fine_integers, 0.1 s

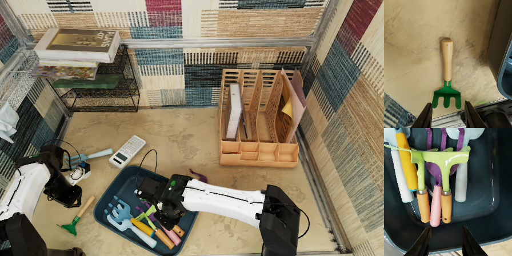R 148 14 114, 10 12 -99, 75 -66 0, 39. L 212 362 106, -4 1 -100, -44 -90 1, 40. Camera -115 -55 899, 63 -1 -78, -3 -100 -1
14838,1391,11354,-27925,-12731,-2198,3931,21200,36185,10589,-30609,7038,648,3956

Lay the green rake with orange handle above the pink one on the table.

15498,2128,10537,-27847,-12838,-2228,3276,21255,36199,10667,-30621,7063,651,3962
